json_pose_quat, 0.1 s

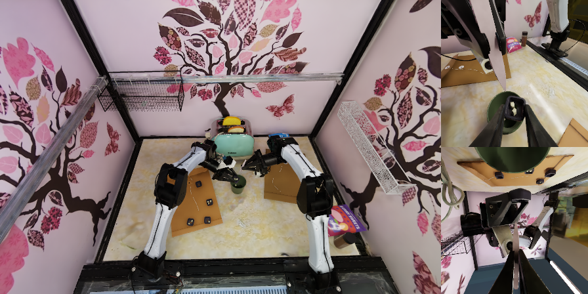R 401 -30 212, -25 94 -22, -97 -26 0, 9. L 391 17 130, -28 -88 -38, -95 30 2, 31. Camera -85 39 907, 65 5 -76, 8 -100 0
{"right": {"position": [0.401, -0.030, 0.212], "rotation": [0.381, -0.620, 0.474, 0.496], "gripper": 0.009}, "left": {"position": [0.391, 0.017, 0.130], "rotation": [0.454, 0.496, -0.666, 0.324], "gripper": 0.031}}

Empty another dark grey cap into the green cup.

{"right": {"position": [0.399, -0.024, 0.204], "rotation": [0.371, -0.628, 0.473, 0.494], "gripper": 0.000}, "left": {"position": [0.393, 0.010, 0.138], "rotation": [0.456, 0.485, -0.667, 0.334], "gripper": 0.020}}
